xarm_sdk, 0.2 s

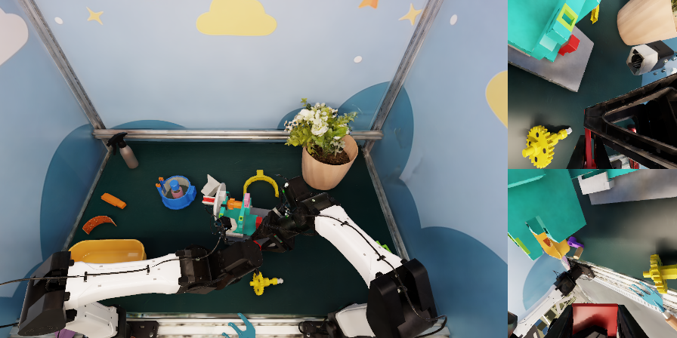R 209 -81 169, -11 73 -68, -38 -66 -65, 43. L 186 -69 173, 60 -45 -66, 18 -73 66, 9. Camera -117 -63 898, 63 0 -77, 0 -100 0
right.set_servo_cartesian([208.7, -80.8, 169.2, -136.4, 20.5, -11.3])
right.set_gripper_position(374)
left.set_servo_cartesian([186.3, -68.9, 172.6, 135.4, -21.0, 33.2])
left.set_gripper_position(78)

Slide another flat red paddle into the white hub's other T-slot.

right.set_servo_cartesian([209.3, -81.1, 168.5, -136.7, 20.3, -11.4])
right.set_gripper_position(1)
left.set_gripper_position(215)
